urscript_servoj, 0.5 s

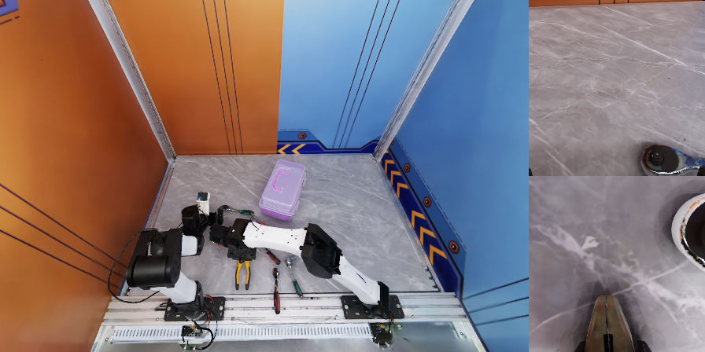R joints 70 141 121 -68 7 74, 182 144 15, 13 -1 -99, -8 -100 0, 27. L joints 4 89 19 46 13 3, 374 293 69, 90 -16 -39, -16 -99 3, 93. Camera -142 63 873, 65 0 -76, -1 -100 -1
servoj([1.2262, 2.4541, 2.1132, -1.1947, 0.1136, 1.2951]) # right
rq_move(180) # right
servoj([0.0638, 1.5556, 0.3337, 0.8110, 0.2270, 0.0556]) # left
rq_move(0) # left

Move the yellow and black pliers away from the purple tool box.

servoj([1.2269, 2.4456, 2.1012, -1.1799, 0.1188, 1.2954]) # right
rq_move(141) # right
